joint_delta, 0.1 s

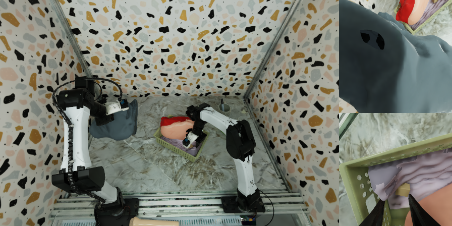R joints 28 125 102 -80 -16 -109, 303 -90 65, -31 14 -94, 68 73 -11, 47. L joints 10 90 115 -91 16 79, 316 311 320, 42 -22 -88, -88 -33 -34, 4. Camera -125 62 875, 64 -2 -77, -2 -100 0

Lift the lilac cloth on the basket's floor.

R509451430602530489497 L500500500500500500496
